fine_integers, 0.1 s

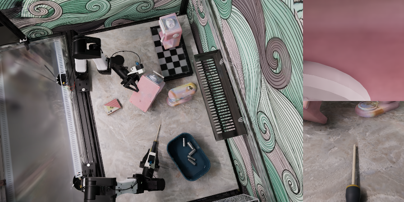R 356 -192 76, 34 88 -33, 93 -36 -1, 39. L 322 158 110, 61 -78 -13, -43 -46 77, 46. Camera 343 -236 1417, 3 23 -97, 99 -13 0
35646,-19210,7576,-17627,-11983,-12407,3938,32236,15795,10968,18050,-158,9781,4636

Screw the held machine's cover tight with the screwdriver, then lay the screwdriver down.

35941,-18270,5628,-18061,-11843,-12500,4040,31593,15577,10684,18139,-314,9543,100
